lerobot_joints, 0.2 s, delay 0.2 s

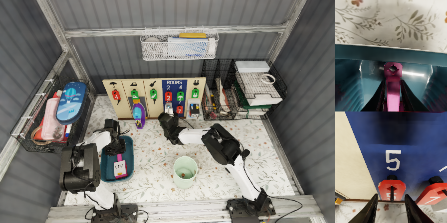R joints 45 136 89 24 44 16, 503 40 96, 95 -2 -30, -2 -100 1, 49. L joints 4 96 52 -37 -3 -8, 300 328 22, 14 4 -99, 19 -98 -1, 28. Camera -112 57 900, 61 -1 -79, -4 -100 -2
{"right_j1.pos": 45.1, "right_j2.pos": 135.9, "right_j3.pos": 88.9, "right_j4.pos": 23.6, "right_j5.pos": 44.4, "right_j6.pos": 15.9, "right_grip.pos": 55, "left_j1.pos": 3.8, "left_j2.pos": 95.8, "left_j3.pos": 51.9, "left_j4.pos": -37.4, "left_j5.pos": -2.8, "left_j6.pos": -7.6, "left_grip.pos": 31}

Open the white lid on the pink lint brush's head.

{"right_j1.pos": 46.4, "right_j2.pos": 132.7, "right_j3.pos": 84.9, "right_j4.pos": 25.6, "right_j5.pos": 44.6, "right_j6.pos": 15.9, "right_grip.pos": 55, "left_j1.pos": 4.0, "left_j2.pos": 95.9, "left_j3.pos": 52.2, "left_j4.pos": -38.8, "left_j5.pos": -2.4, "left_j6.pos": -7.4, "left_grip.pos": 0}
